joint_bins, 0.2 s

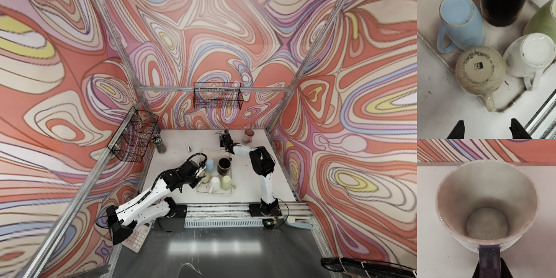R joints 28 126 85 1 20 17, 535 -87 76, 79 3 -61, 2 -100 -1, 13. L joints -47 52 48 -55 -3 0, 163 136 173, 37 -35 -86, -72 -69 -3, 47. Camera -121 71 903, 63 -1 -77, -1 -100 1

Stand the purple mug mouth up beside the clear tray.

128 132 127 132 128 129 0 128 139 131 121 129 116 126
